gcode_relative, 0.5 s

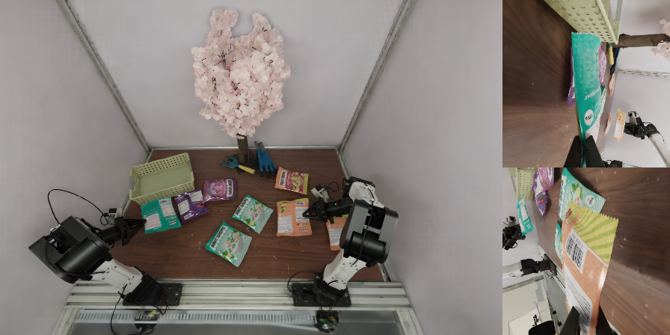R 253 -273 127, 5 82 -57, -1 -57 -82, 13. L 233 383 108, 64 -64 -42, 25 -34 91, 4. Camera -125 -71 871, 65 2 -76, 1 -100 -2

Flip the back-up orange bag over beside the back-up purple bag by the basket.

T1 G91 G1 X10.6 Y-66.6 Z60.4 A-32.0 B-9.7 C6.6 S0.0
T2 G91 G1 X4.9 Y-104.4 Z31.2 A17.3 B-9.2 C-34.6 S0.0
